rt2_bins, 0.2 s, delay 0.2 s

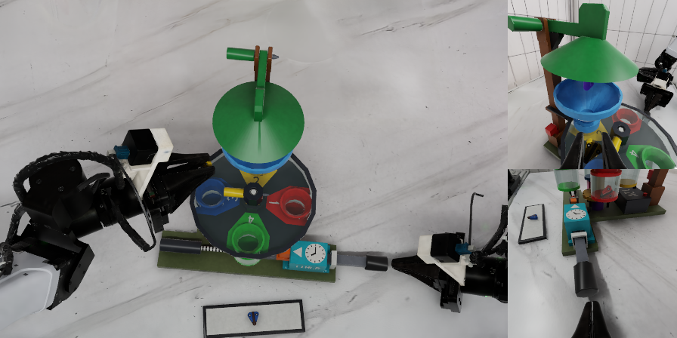R 198 -219 25, 25 88 -40, 96 -27 0, 0. L 291 73 184, 41 -91 -9, -91 -42 7, 15. Camera -10 16 853, 41 -1 -91, -1 -100 1

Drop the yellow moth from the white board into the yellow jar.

0 128 128 128 128 128 128 255 128 128 128 127 127 128 232
